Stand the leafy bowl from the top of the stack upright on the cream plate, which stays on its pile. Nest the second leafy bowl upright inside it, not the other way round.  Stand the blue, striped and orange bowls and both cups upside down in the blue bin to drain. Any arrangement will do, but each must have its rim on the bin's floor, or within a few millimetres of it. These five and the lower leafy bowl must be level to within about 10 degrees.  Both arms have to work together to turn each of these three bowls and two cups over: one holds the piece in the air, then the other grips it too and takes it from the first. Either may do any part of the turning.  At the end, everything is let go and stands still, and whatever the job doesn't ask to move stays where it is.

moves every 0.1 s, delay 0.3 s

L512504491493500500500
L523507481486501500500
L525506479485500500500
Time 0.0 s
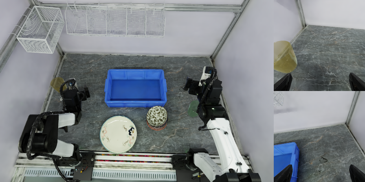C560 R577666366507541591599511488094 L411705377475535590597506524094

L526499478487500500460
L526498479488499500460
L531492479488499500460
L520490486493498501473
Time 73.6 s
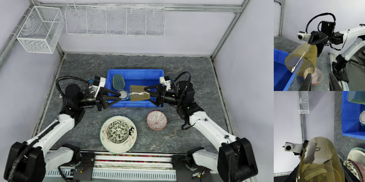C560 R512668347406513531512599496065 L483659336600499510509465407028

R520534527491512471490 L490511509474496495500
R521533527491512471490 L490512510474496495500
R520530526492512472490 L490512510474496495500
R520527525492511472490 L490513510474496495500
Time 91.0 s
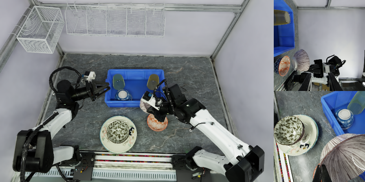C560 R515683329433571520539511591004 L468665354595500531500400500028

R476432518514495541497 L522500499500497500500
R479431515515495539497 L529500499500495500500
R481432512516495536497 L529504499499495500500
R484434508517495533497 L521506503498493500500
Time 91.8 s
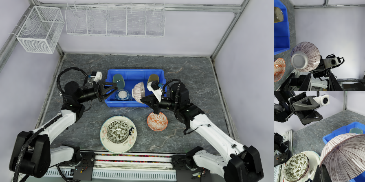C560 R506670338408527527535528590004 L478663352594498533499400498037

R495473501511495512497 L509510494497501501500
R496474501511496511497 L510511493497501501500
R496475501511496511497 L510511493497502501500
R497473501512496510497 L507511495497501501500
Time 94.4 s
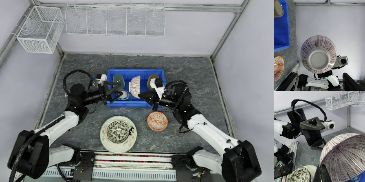C560 R504662339403507525526525593004 L483665350595500532500400500073

L508501505501499501500
L515501509
L517500511501498501500
L516494513502498500500
L513486512504497499500
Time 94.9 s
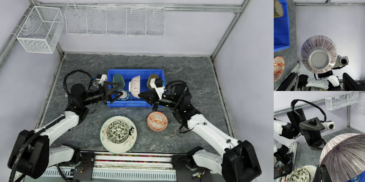C560 R504662339403507525526524593004 L483665350595500532500400500073

L512484511505498498500
L511485509504499498500
L508485508504499498500
L508484507505500498500
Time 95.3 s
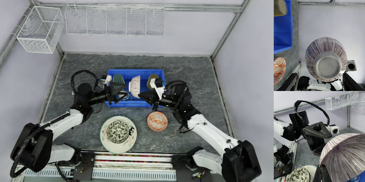C560 R504662339403507525526524593004 L489669351595503532502400503073

L509483506505500498500
L511484506505501498500
L509484506505501498500
L506484505505500498500
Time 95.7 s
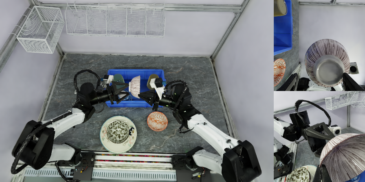C560 R504662339403507525526524593004 L491670352595504532503400504073

L504484504505500498500
L503484504505500498500
L503484504504500498500
L503484504504500498500
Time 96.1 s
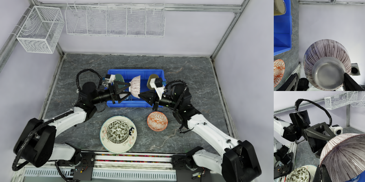C560 R504662340404507526527525593004 L493670353595504531503400504073

L503487503504500498500
L501493502
L500497501
L500499501500500500460
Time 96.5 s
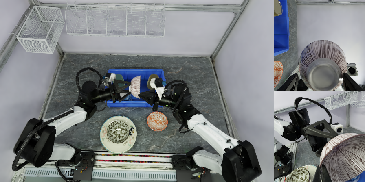C560 R504662340404507526527525593004 L494667353595502531502400501073

L500499500500500500460
L500498500500500500460
L501499498500501500460
L501499498500501500460
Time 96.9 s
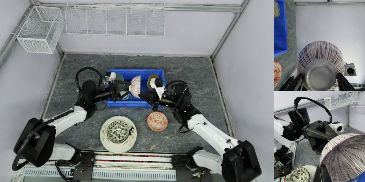C560 R504662340404507526527524593004 L494666354595501532501400500051

L501499498500501500460
L501499499
hold
hold
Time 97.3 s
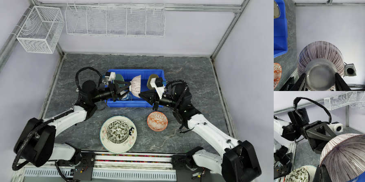C560 R504662340404507527527524593004 L494666354595501533501400500046

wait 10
R500501499499499500526
R500501499499499500526
R500501499499500500518
R501504502 L497498502
R501505503498502499500 L497497503
R501505503498502499500 L497497503
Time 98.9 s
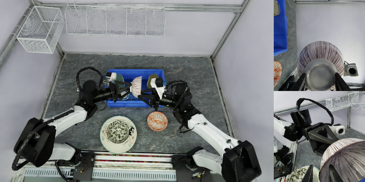C560 R504661339403506524525523594028 L495666353595502530502400501046

R513512497496500495500 L497497503
R524520491495499492500 L497497503
R525521489495498492500 L498498502
R526529487496499486500 L493509501500499505490
R524541485495500480500 L487520501498498511490
